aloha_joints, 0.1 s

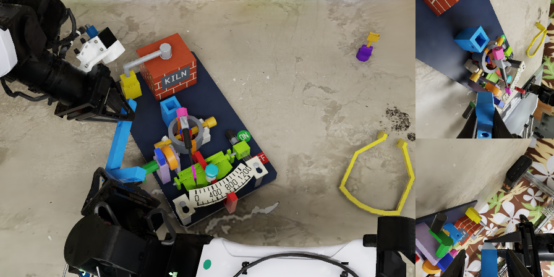R joints 74 112 69 7 46 -99, 243 141 125, 83 36 -42, 8 67 74, 49. L joints -10 111 91 -65 43 1, 352 130 136, -7 -67 -74, -20 -72 67, 16. Camera 11 17 709, 46 -3 -89, -3 -100 2
[-0.177, 1.930, 1.585, -1.140, 0.743, 0.023, 0.17, 1.293, 1.958, 1.213, 0.123, 0.799, -1.731, 0.51]

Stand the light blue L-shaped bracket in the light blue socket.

[-0.177, 1.930, 1.585, -1.140, 0.743, 0.023, 0.00, 1.296, 1.963, 1.220, 0.128, 0.799, -1.728, 0.52]
